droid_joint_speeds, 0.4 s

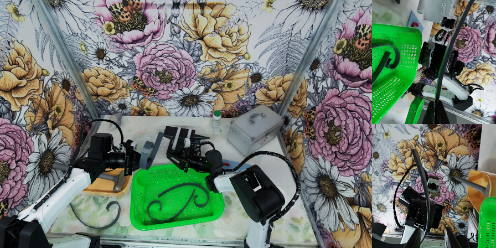R joints 29 106 44 74 -48 101, 325 21 215, 22 97 13, -1 13 -99, 28. L joints -10 73 52 -19 64 -68, 279 102 241, 19 -94 -28, 28 -22 93, 4. Camera -117 -58 877, 68 2 -73, 2 -100 -1

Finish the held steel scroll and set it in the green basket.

[0.00, 0.00, 0.01, 0.00, -0.01, 0.01, 0.69, 0.01, 0.01, 0.00, 0.01, 0.02, 0.00, 1.00]
